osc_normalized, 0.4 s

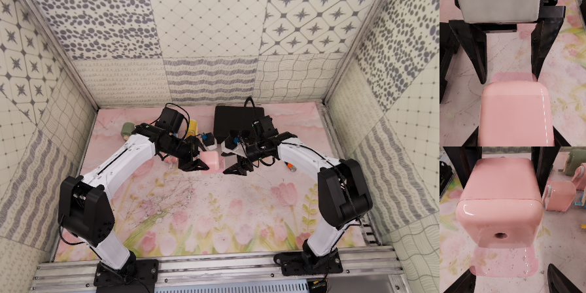R 315 -37 160, -4 86 -51, 100 3 -2, 69. L 309 36 195, -1 -71 -71, -100 -1 2, 54. Camera -100 9 906, 55 -3 -84, -5 -100 0

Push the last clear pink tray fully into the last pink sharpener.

[-0.004, -0.062, -0.009, 0.005, 0.001, 0.007, 0.53, 0.000, 0.000, 0.000, 0.000, 0.000, 0.000, 0.23]
